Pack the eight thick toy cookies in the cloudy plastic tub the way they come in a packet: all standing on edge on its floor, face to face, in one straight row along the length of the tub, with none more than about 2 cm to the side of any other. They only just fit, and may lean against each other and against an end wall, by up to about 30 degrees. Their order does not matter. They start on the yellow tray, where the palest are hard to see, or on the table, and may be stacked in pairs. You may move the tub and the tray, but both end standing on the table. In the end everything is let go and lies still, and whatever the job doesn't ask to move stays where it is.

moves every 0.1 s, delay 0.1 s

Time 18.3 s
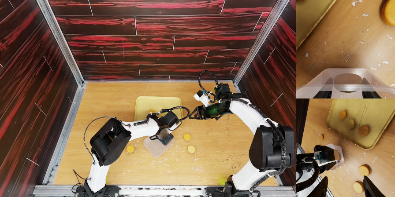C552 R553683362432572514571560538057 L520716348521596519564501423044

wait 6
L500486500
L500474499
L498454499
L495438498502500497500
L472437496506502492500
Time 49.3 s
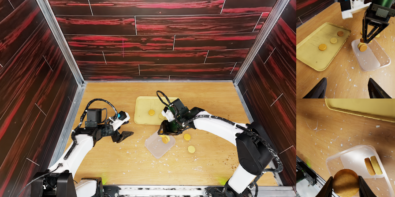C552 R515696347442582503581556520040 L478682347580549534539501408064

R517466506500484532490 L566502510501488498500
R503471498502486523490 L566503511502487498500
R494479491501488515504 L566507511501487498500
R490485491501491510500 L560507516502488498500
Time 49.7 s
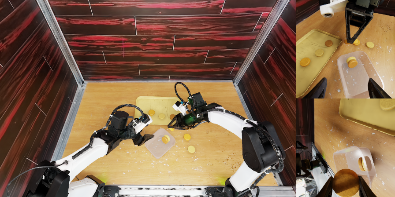C552 R524690351424565498562574524040 L502683343579551533539500408064

R491489494501494507500 L556501522504488497500
R492490496501495506490 L544497529506489496500
R493491497501496505490 L533499530506490495500
R494493498501497504504 L518498524505492496500
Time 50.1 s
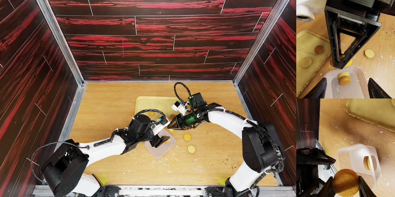C552 R523689350421561494557577527040 L519688344577553536543500410064

R496494500 L510497516504495496500
R497496501 L506493510504497496500
R498497502501500500490 L506493508504498496500
R498497502 L505495507504498497500
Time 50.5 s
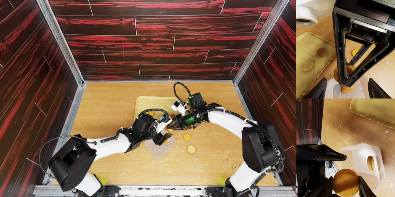C552 R522688349419559493555579528040 L522689347576552540546500411064

R499498502501500500504 L505495507504498498500
R500500502 L504497505503498498500
R501501502 L503498503
R501501501500501499490 L502499502
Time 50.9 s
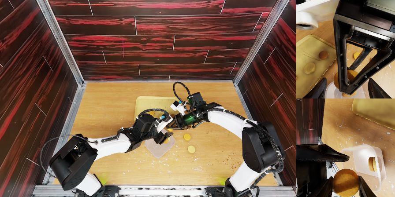C552 R522687349419558493554579529040 L523688349576549542548502412064

hold
R501501501500501499504
L500502499
hold
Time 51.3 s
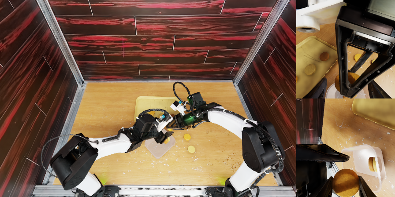C552 R522687349419558493554579529040 L523687349576548543549502413064

R501501501500501499490
hold
R501501501500501499504
L499501499499501501470
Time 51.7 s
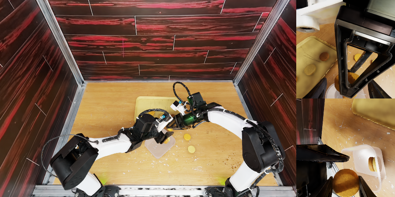C552 R522687349419559493554579529040 L523687349576548543549502413064

L499501499499501501470
R500500500500500500490 L500501499499501501483
L499501500500500501494
R501500500500500500504 L499501500500500501494
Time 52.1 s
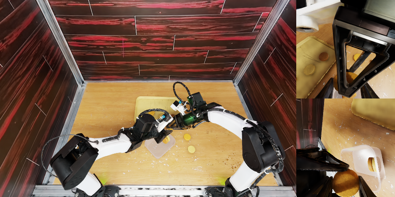C552 R522687349419559493555578529040 L523687349576548543548502412041

L499501500500500501494
L499501500500500501504
R500500500500500500490
R500500500500500500517
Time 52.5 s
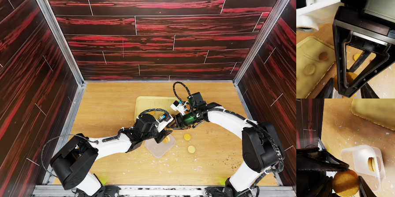C552 R522687349419559493555578529040 L523687349576548543548501412041

R500500500500500500518
R500500500500500500513
hold
L500498501
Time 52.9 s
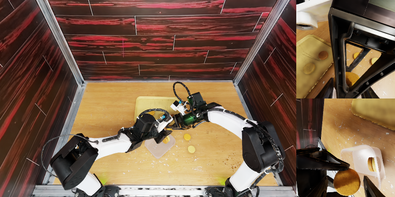C552 R522687349419559493555578529057 L523688349576550542548501412041

L500498501
R510493501
R520487501 L501498501
R531490495505500493500 L495503497498499502500
R539496488511499487500 L490507493496498504500
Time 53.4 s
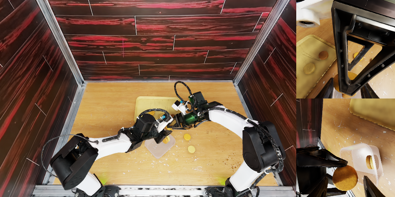C552 R525687350420560494556578527057 L523688349576550542548502412041

R539506477517498480500 L486510490491496512500
R539518472519498475500 L484509488486494518500
R540529471519500472500 L486509488482493523500
R540532476520501470500 L487511487480492526500
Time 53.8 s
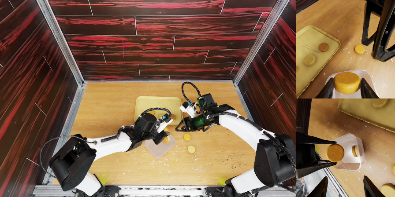C552 R536687344432573504569562537057 L521690348568561541550501414041

R538533478522500469500 L484522485477490529500
R538531484524501470500 L481537483473489533500
R538537487524501471500 L478545482472488535500
R538542490523502472500 L478542482473488534500
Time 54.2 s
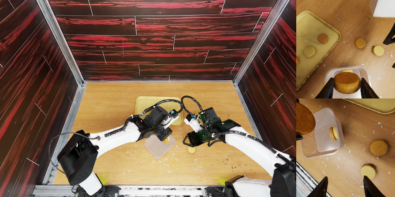C552 R546697333456588518583532546057 L522690347550580533555500417041

R530540496520502477500 L478533483477490530500
R523534503517502483500 L479526483480491525500
R513517510514503491500 L479518484486493518500
R506505512511502496500 L481513485490495513500
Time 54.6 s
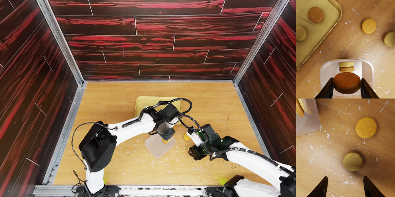C552 R555711327477593528587506550057 L521698346526594521561500421041

R501498512508501499500 L484509486493496509500
R500497508506501500500 L489507490495497506500
R500499505504501500500 L492506492496497505500
R500499503504500500500 L493506493497498504500
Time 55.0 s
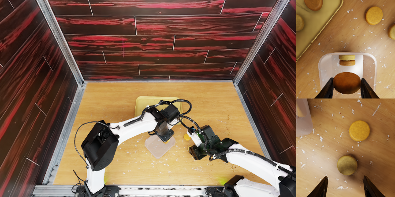C552 R556711330479592534587502549057 L518699344520596517563500422041

L494505494497498504500
L496504496498499502500
L497503498
hold
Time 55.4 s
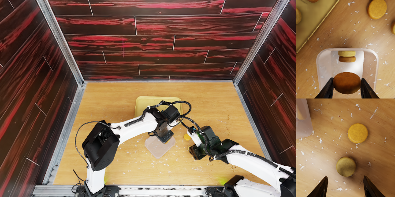C552 R556711330479591537587500549057 L517700343517597515564501423041

hold
hold
R499508502 L500512500
R497515505 L501524499500502500500
R496520507 L501532499
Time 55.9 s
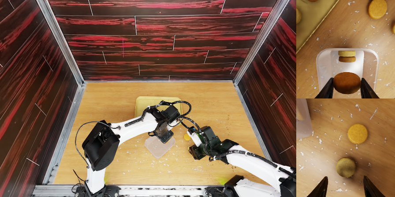C552 R556712331479590537587500549057 L517701343517597515565501424041

R495520508 L502535500
R495514509 L504529502
R494509510 L505523503502502498500
R495506508 L505517503502502498500
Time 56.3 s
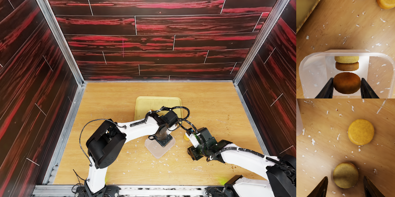C552 R555718332480591536587500549057 L516711342515598513564501424041

R497505506 L504513503
R498504503 L503509502
R499503502 L502507501
R500503501 L500505500
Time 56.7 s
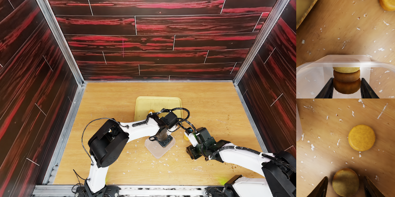C552 R554719333479590538587500549057 L517714343516598514564501424041

R500503500 L500505499
R501503499 L499505499
R501502499 L499505499
L499505499
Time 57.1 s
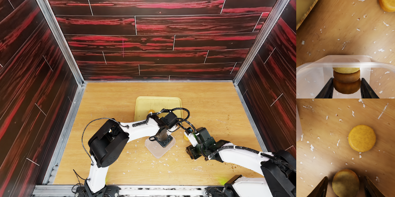C552 R554720334479590537587500549057 L518714343517597515564501423041

L500503499
hold
hold
hold
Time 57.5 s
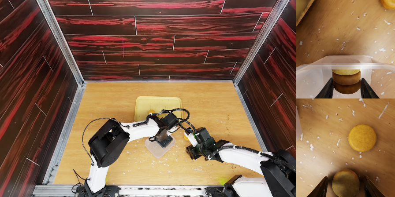C552 R554720334480591537587500549057 L517715343517597515563501423041

hold
R500500500499500500476 L500500500500500500514
R500500500499500500476 L500500499500500500511
R500500500499500500487 L500500499500500500507
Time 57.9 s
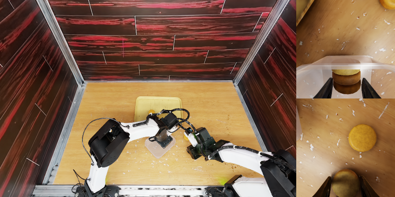C552 R554720333480591537587500549043 L517715343517597515563501422048

R500500500499500500494
R500500500499500500494
R500500500499500500494
R499486500498500502504 L499485500
R498473500496500505500 L498471500
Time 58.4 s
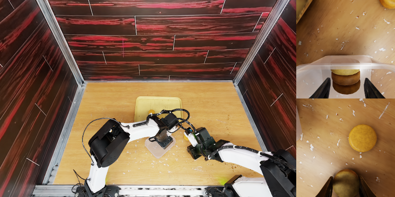C552 R554720333480591537587500549040 L517715343517598515563501422052

R486457505492500513500 L498448499502500498500
R474447511490500521500 L500427501505501494500
R462452512485499527490 L502427504512503483500
R455462509480499531490 L502439505517506476500
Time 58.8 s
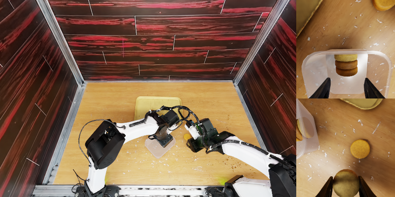C552 R550707338468589533587513548040 L517706342518597516563501422052

R450470507476498533504 L500458505520507471513
R447469507476499535500 L504468508522509469513
R446463510478499536490 L510465515525509465507
R446460512479500536490 L517456519527510462500
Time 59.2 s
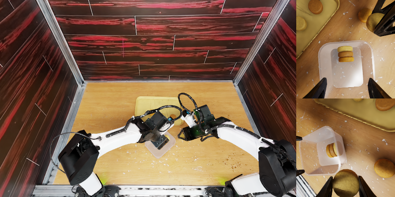C552 R537699344443581515578547542040 L513698340539588527557500418064

R453462512483500532504 L523451522529510461500
R460466511486500528500 L527450523529510461500
R474473507492500520490 L534460525523508469500
R483479505496500513490 L538468527518506477500
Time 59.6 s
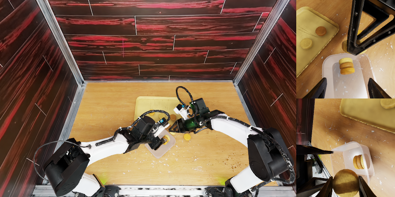C552 R525692348423564504562572530040 L515695343564567538551499414064

R490484503499500508504 L533470523514504483500
R493487503501500506500 L522474516510503488500
R494489503501499505500 L515469512509502490500
R494489503502499504500 L512470510508502491500
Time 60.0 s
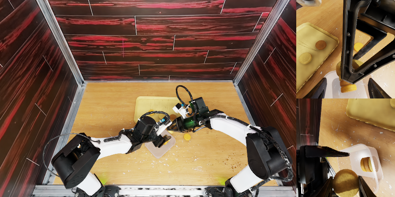C552 R523690348420560502558577527040 L521695347571557541549500413064

R496491503502499503500 L510473508506502492500
R497494502 L509475508506502493500
R499497501 L508478506505501494500
L505484503503501496500
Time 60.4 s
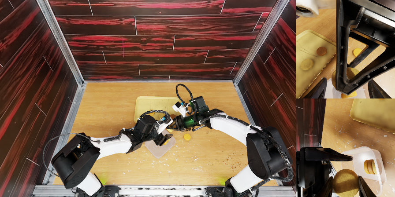C552 R522688349418557502555578529040 L523691348575552542548501412064

R500499500500500500490 L502491501
L500495500
R500500500500500500504 L500496500
L499497500
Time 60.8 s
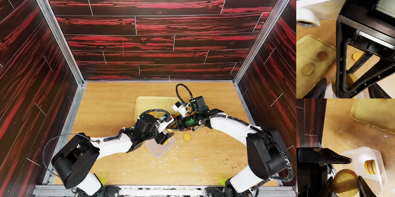C552 R522687349418557502555578529040 L524688348576549542547501412064

R500500500500500500490 L499498500
hold
R500500500500500500504
L499502500
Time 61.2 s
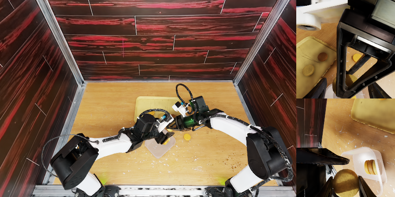C552 R522687349418557502555578529040 L524687348577549542547501412064

R500500500500500500490 L499502500
L499502500
R500500499500500500504 L499502500
L499502500
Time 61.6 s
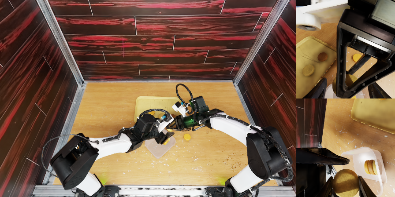C552 R522687349418557502555578529040 L524687348577549542547501412064

R500500500500500500490 L499502500
hold
R500500500500500500504 L499502500500500500470
L500501500500500500470
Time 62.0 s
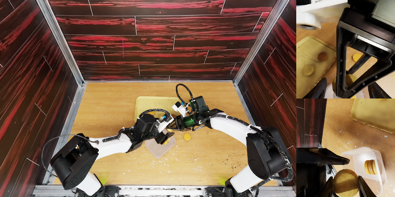C552 R522687349418557502555578529040 L524687348577549542547501412058

R500500500500500500490 L500501500500500500484
L500501500500500500494
R500500500500500500504 L500501500500500500494
L500501500500500500494
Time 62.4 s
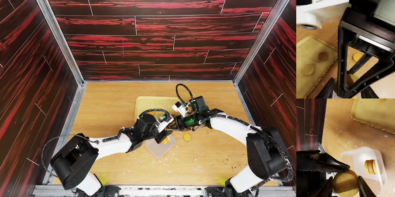C552 R522687349418557502555579528040 L524687349576549542548502412041

R500500500500500500490 L500501500500500500504
hold
R500500500500500500518
R500500500500500500518
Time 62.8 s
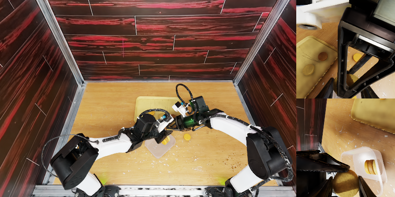C552 R522687349418557502555579529042 L524687349576549542548502412041

R500500500500500500513
hold
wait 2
R511494500
R521487500
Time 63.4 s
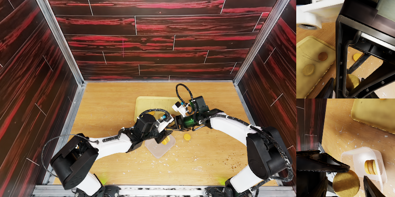C552 R522687349418557502555579529057 L524687349576549542548502412041

R526492511505498492500 L494505496498499503500
R526498519510495484500 L488510492496498506500
R519512527513492476500 L483512487490496513500
R517532530513491469500 L480513484486494520500
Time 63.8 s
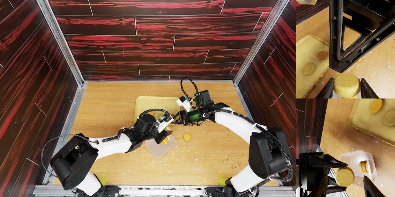C552 R527682356420560507558573535057 L523688348575551542548501412041

R518547530511492464500 L481514484482493525500
R520549531512492463500 L483515485480492528500
R518545532514491462500 L482523484477491531500
R519542534515491463500 L479534482475490535500
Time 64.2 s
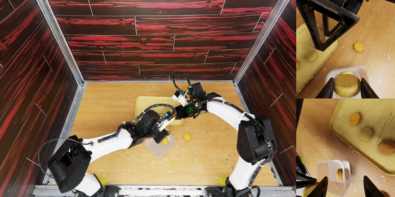C552 R530690368439579511573549548057 L521687346563568538552500415041

R520548534515492463500 L477543481473490536500
R521555533514493464500 L474542479474490536500
R520554526511494470500 L475534480478491532500
R517548522510495476500 L477526481481492528500
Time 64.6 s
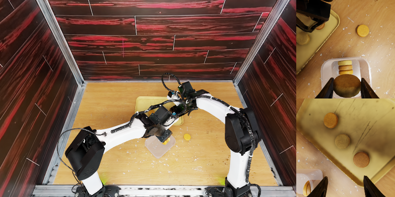C552 R532703378464591519579518559057 L520695345538589525558498419040

R513530515507497484500 L479518483487494520500
R510516510506498489500 L481512486491496515500
R507509504503499492500 L483509488494497511500
R505509501501499494500 L488506491496498508500
